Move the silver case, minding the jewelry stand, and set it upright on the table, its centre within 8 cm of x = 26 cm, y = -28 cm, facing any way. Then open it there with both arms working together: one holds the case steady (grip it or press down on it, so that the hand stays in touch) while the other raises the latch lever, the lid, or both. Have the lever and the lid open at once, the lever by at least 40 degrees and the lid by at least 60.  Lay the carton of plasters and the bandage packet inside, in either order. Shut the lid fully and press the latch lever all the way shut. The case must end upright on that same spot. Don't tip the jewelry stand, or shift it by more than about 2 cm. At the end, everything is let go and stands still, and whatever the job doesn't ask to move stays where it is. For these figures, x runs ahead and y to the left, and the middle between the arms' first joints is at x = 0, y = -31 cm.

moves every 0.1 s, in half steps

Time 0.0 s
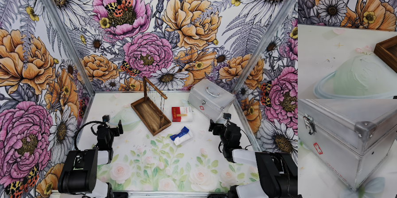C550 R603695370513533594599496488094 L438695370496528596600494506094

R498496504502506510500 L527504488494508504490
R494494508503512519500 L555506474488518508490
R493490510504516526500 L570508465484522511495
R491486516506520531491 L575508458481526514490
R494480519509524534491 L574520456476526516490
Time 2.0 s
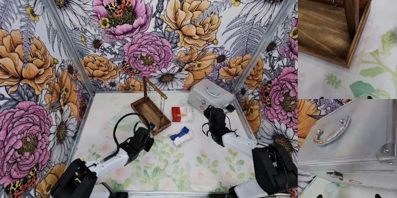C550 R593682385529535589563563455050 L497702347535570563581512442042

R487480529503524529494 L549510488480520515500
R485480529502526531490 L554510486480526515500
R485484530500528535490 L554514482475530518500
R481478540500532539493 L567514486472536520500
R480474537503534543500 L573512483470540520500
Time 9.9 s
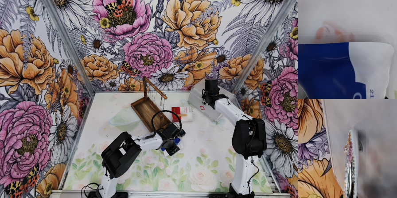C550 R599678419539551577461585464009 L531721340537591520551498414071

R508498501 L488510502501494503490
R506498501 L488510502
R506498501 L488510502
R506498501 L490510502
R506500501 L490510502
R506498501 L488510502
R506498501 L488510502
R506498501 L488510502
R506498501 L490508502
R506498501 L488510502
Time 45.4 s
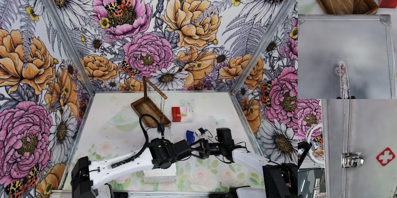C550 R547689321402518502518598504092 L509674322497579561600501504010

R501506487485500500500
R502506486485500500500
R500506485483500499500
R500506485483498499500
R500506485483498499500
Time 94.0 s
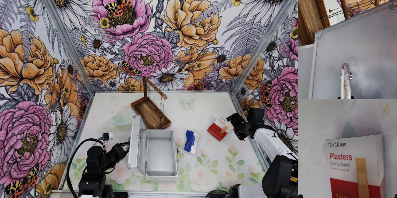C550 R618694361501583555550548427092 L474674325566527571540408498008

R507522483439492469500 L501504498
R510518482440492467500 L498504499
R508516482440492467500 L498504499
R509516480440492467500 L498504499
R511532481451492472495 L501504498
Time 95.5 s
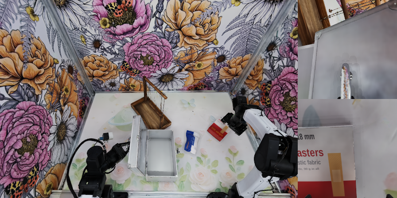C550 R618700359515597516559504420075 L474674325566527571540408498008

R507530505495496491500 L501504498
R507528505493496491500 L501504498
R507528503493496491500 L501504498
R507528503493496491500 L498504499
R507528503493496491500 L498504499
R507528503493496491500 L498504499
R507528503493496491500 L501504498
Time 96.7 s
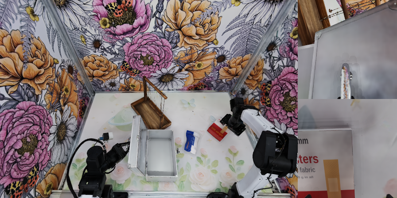C550 R619704359519597514561500420075 L474674325566527571540408498008

L501504498
L501504498
L501504498
L498504499
L498504499
L498504499
L501504498
L501504498
L501504498
L501504498
L501504498
R486496513497496488500 L498504499
R472494525494494473500 L498504499
R463492536492494464500 L498504499
R465494541491498459500 L501504498
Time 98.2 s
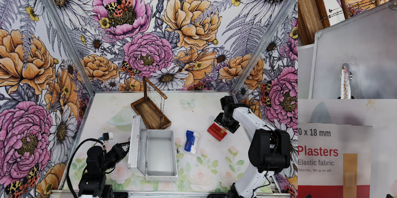C550 R612704364529595514566491426075 L474674325566527571540408498008

R476492535491502455500 L501504498
R482490531490504452500 L501504498
R481488529490504452500 L501504498
R481488529490504452500 L501504498
R496490514492506464500 L499504497
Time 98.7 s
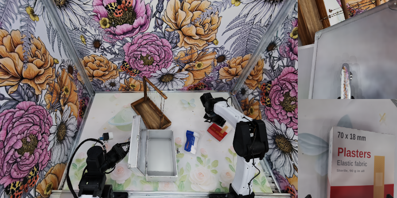C550 R604703373552584513565471430075 L474674325566527571540408498008

R512492498493508475500 L498504499
R526518490496508485500 L498504499
R535548495498508490500 L501504498
R541560485498506495500 L501504498
R547558477498506495500 L501504498
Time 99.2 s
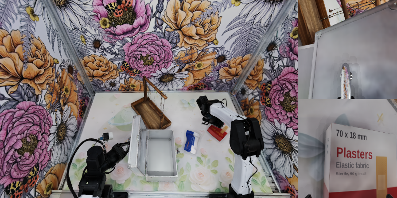C550 R606709371558581510562464430075 L474674325566527571540408498008

R550536469500506496500 L498504499
R549510471503504497500 L498504499
R537490485508502497500 L499504497
R526480496507502499500 L501504498
R515496505507502499500 L501504498
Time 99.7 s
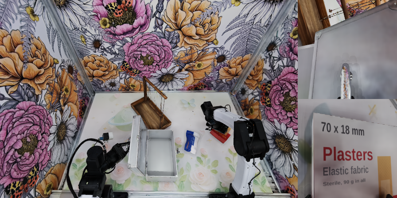C550 R611714366559581509561463430075 L474674325566527571540408498008

R512512503 L501504498
R509522495501504503500 L501504498
R507526490498506506500 L501504498
R502528486494506508500 L498504499
R500534480493506510500 L498504499
R498538480491508511500 L499504497
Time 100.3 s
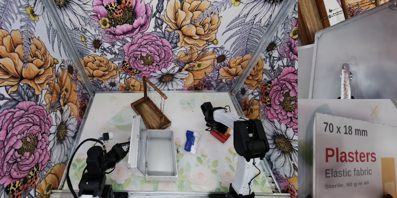C550 R611715366559580510561463430075 L474674325566527571540408498008

R495542476489508515500 L501504498
R494546473488508517500 L501504498
R493550471488508519500 L501504498
R491552470488508519500 L501504498
R491552470488508519500 L499504497
R491552470486508518500 L498504499
R492552468486508518495 L498504499
R491552470486510518495 L501504498
R491552470488508519495 L501504498
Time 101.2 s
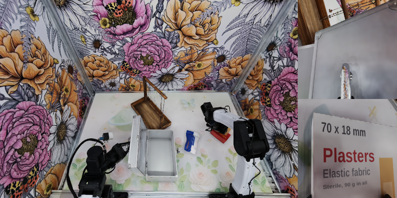C550 R612715366560579510561462430072 L474674325566527571540408498008

R490552472487508520495 L501504498
R490552474489508521495 L498504499
R490552474487508520495 L498504499
R490552474487508520508 L499504497
R490552472489510521500 L501504498
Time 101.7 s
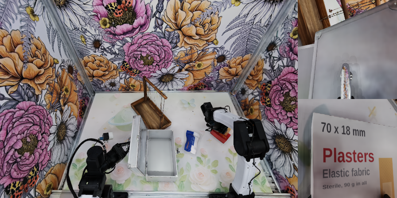C550 R612715366560579510561462430070 L474674325566527571540408498008

R490552474489510521500 L501504498
R490552474489510521500 L501504498
R490552474489510521500 L501504498
R490552474489510521500 L501504498
R490552474489510521500 L498504499
R490552474489510521500 L498504499
R490552474489510521500 L498504499
R490552474489510521500 L501504498
R490552474489510521500 L501504498
R490552474489510521500 L501504498
R490552474489510521500 L499504497
R490552474489510521500 L501504498
R490552474489510521500 L501504498
R490552474489510521500 L501504498
R490552474489510521500 L498504499
R490552474489510521500 L498504499
R490552474489510521500 L498504499
R490552474489510521500 L501504498
R490552474489510521500 L501504498
R490552474489510521500 L501504498
R490552474489510521500 L499504497
R490552474489510521500 L501504498
R490552474489510521500 L501504498
R490552474489510521500 L501504498
R488518482501504513514 L498504499
R489484491512500507500 L498504499
R492458494520496500496 L498504499
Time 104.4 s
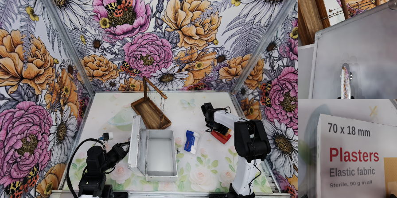C550 R612715365559579512561465429081 L474674325566527571540408498008

R495434502525492493495 L501504498
R495442511523492492495 L501504498
R500456515517496492500 L501504498
R504478511509500495508 L499504497
R507492505504502495509 L499504497
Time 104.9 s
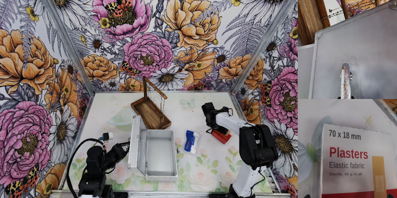C550 R610708365560577521564470429080 L474674325566527571540408498008

R505496504503502497515 L499504497
R502500505503502497511 L501504498
R511504494502502496506 L501504498
R520508485 L501504498
R528510475 L501504498
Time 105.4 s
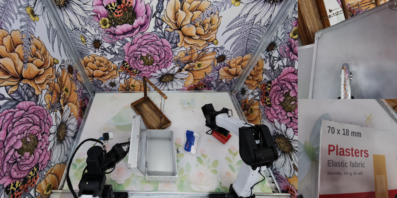C550 R611711363561577521564469430092 L474674325566527571540408498008

R532500477 L501504498
R526486490507502499500 L498504499
R521480502511502500500 L498504499
R512480507509502500500 L499504497
R511486505507502499500 L501504498
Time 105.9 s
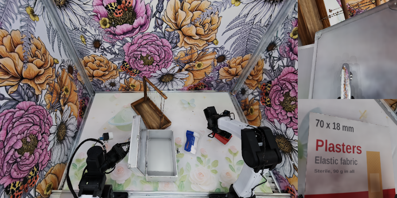C550 R613712361561576522564469430092 L474674325566527571540408498008

R509500504504504500500 L501504498
R510514502504504500500 L501504498
R508522497501504503500 L501504498
R505528489498504506500
R503530488495504507500 L498504499
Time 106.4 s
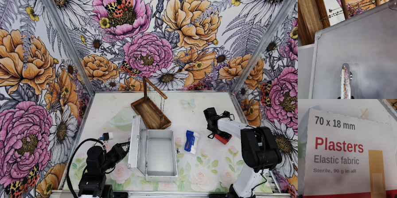C550 R613714361560576523565470430092 L474674325566527571540408498008

R501530487492504509500 L498504499
R499532487492504509500 L498504499
R498532484491506511500 L501504498
R497534481490506513500 L501504498
R496538479487506514500 L501504498
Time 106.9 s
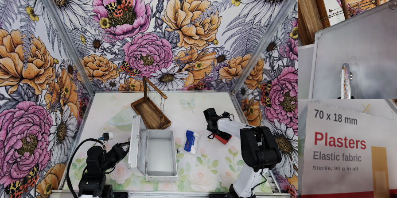C550 R612715360559578522565470430092 L474674325566527571540408498008

R496538479488506512500 L499504497
R496536479488506512500 L499504497
R496536479490506513500 L501504498
R498536480490506513500 L501504498
R498536480491506511500 L501504498
R498534480489506510500 L498504499
R498536480489506510500
R497536477488506512495 L498504499
R496536479488506512495 L501504498
R496536479488506512500 L501504498
R497534481491506511500 L501504498
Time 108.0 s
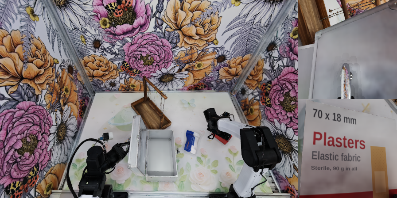C550 R613715360559578521565469430089 L474674325566527571540408498008

R497536481491506511500
R497536481491506511500
R495536481490506513500 L501504498
R496536479488506512500
R496536479488506512500
R496536479490506513500 L498504499
R497536481491506511500
R497536481491506511500 L498504499
R496536479490506513500 L501504498
R496536479488506512500 L501504498
R490536478495504522500 L501504498
R484536478502502531500
R482536471507500538495 L499504497
R481534468511500546495
R481534463513500551495
R483534460512500553495 L501504498
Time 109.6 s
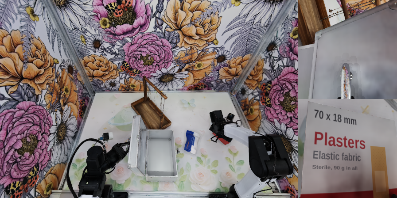C550 R614712359551579534568488428085 L474674325566527571540408498008

R485536454512500553495 L501504498
R484540452510498552495 L501504498
R485544448508498551495 L501504498
R484548445505498550495
R483552443502498551495
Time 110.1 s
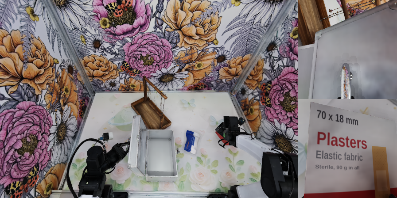C550 R616709356536579550567515427081 L474674325566527571540408498008

R482556440502498551508 L498504499
R481560437502498551500
R482564436500498550500
R480566435497498551500 L501504498
R480570435496498550500 L501504498
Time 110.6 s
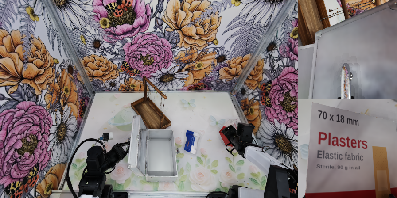C550 R619706353521571567561544434080 L474674325566527571540408498008

R479572437496500550500 L501504498
R479572437496500550500
R479574437497500551500 L501504498
R479574438497502551500
R477572442498500549500
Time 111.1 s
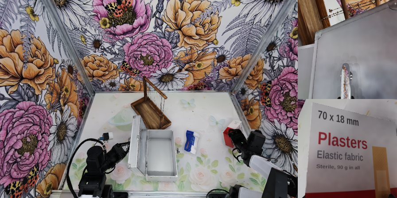C550 R622706350509560580551566445080 L474674325566527571540408498008

R477570447498500549500
R478568449499500548500
R481566453501500548500
R479570454494502543500
R476574455485502539500
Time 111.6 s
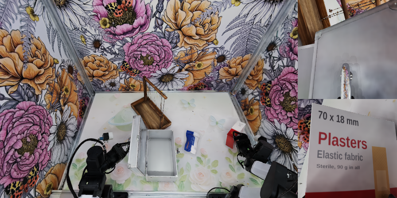C550 R625706347502547588540581457080 L474674325566527571540408498008

R474576454480502535500
R475580452476504535500
R476584450474504535500 L498504499
R474586449472504534500 L498504499
R473586451470504533500 L498504499
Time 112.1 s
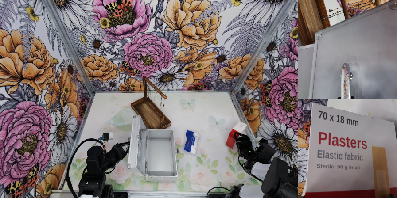C550 R626706347500542591536585461080 L474674325566527571540408498008

R473584451468504530500
R472584453466504529500 L501504498
R472584453466504529500 L501504498
R470584452466504529500 L501504498
R470584452466504529500
R472584453466504529500 L501504498
R472584453466504529500 L501504498
R470584452466504529500
R470584452466504529500
R481564459471500522500 L498504499
R488542467476498516500
R496522474479496508514
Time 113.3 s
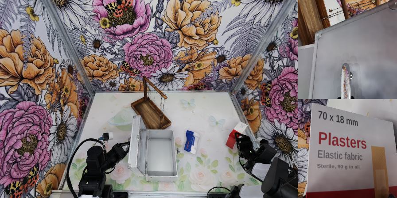C550 R626706346499543590534585460083 L474674325566527571540408498008

R503502484484492502511 L501504498
R505488485476490494508 L501504498
R507468488469486487500 L501504498
R507464490460486483500 L501504498
R505470489451486481500
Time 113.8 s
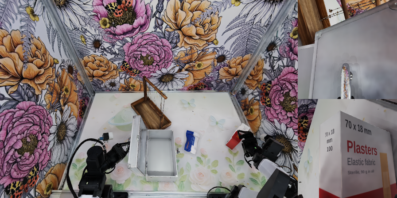C550 R630700345500556583543575449092 L474674325566527571540408498008

R495492487446486483500
R491506485442486484500
R493506486442488484500
R498504490443490482500
R501500492443490480500
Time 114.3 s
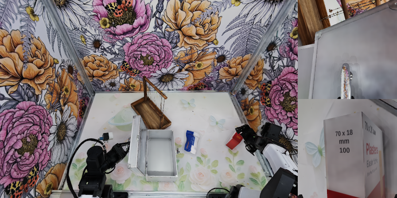C550 R629698346503580560556549433092 L474674325566527571540408498008

R504498491445492481500
R506496492446492479500
R507494490446492479500
R507492490446492479500
R507490490446492479500
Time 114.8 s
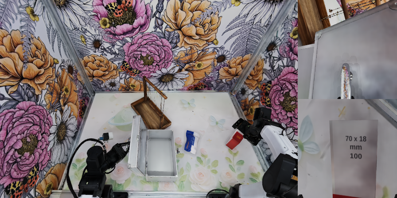C550 R629696349511594534566518427092 L474674325566527571540408498008

R506508485455496483495
R506522481468498488495
R505530478477500492495
R506526487486500496495
R502526494492500499495
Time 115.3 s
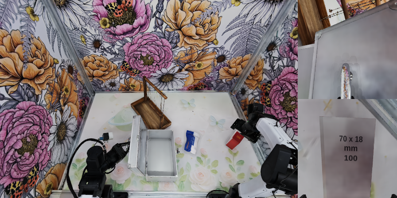C550 R629698348518597519569502427085 L474674325566527571540408498008

R500528496493500501495
R501526498496500500495
R501526503497500501495
R500522504499500502495
R500518504499500502495
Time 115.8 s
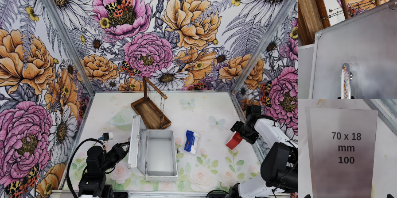C550 R629702346518597516568500427077 L474674325566527571540408498008

R500512504
R500508504
R500508504
R499508502
R499508502
R499508502
R499508502
R499508502
R499508502
